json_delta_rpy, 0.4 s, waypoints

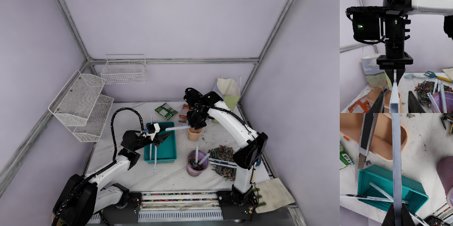R 317 -79 238, 17 12 -98, -91 -36 -20, 9. L 248 49 309, 33 -93 17, -91 -36 -21, 28. Camera -127 53 877, 65 -1 -76, -2 -100 0

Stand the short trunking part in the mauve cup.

{"right": {"position": {"x": 4.8, "y": -7.6, "z": -4.3}, "rotation": {"roll": 0.1, "pitch": 0.0, "yaw": 0.2}, "grip": 0.08}, "left": {"position": {"x": -6.5, "y": 10.2, "z": 3.7}, "rotation": {"roll": 0.3, "pitch": 0.7, "yaw": -0.1}, "grip": 0.08}}
